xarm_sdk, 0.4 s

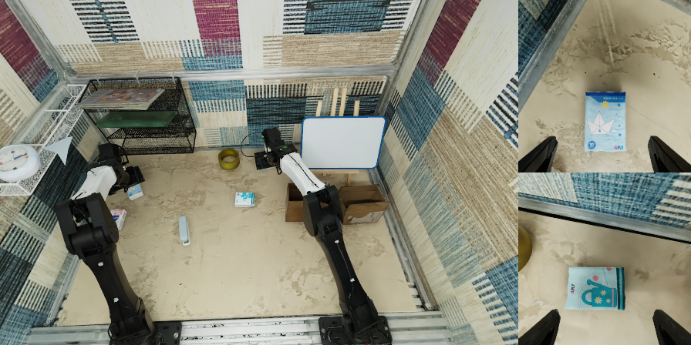R 616 -86 69, 61 13 -78, 21 -98 1, 90. L 510 476 77, 43 24 -87, 47 -88 0, 80. Camera -108 -48 901, 62 1 -79, -2 -100 -3
right.set_servo_cartesian([616.2, -86.2, 69.2, 179.2, -38.8, 12.8])
right.set_gripper_position(819)
left.set_servo_cartesian([510.4, 476.4, 77.0, -179.7, -29.4, 28.0])
left.set_gripper_position(730)

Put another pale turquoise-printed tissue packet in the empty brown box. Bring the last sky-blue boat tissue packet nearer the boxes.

right.set_servo_cartesian([624.4, -75.9, 75.7, 179.5, -42.0, 13.0])
right.set_gripper_position(825)
left.set_servo_cartesian([510.4, 476.4, 77.0, -179.7, -29.5, 28.1])
left.set_gripper_position(727)
